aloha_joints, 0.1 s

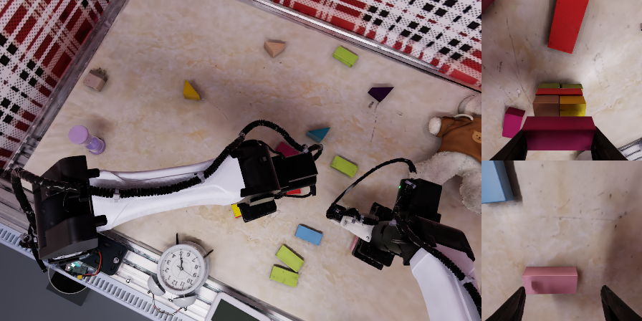R joints 6 97 57 -48 -1 -81, 284 -270 42, 3 2 -100, 100 -5 3, 75. L joints -51 117 94 -66 -1 -6, 250 2 82, 0 0 -100, -71 -71 0, 59. Camera 162 -9 766, 21 9 -97, 42 -91 1
[-0.891, 2.045, 1.644, -1.149, -0.019, -0.102, 0.63, 0.113, 1.689, 0.986, -0.835, -0.010, -1.411, 0.80]

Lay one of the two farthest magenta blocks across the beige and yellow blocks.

[-0.891, 2.045, 1.644, -1.149, -0.019, -0.102, 0.52, 0.102, 1.667, 0.956, -0.855, -0.005, -1.413, 0.81]
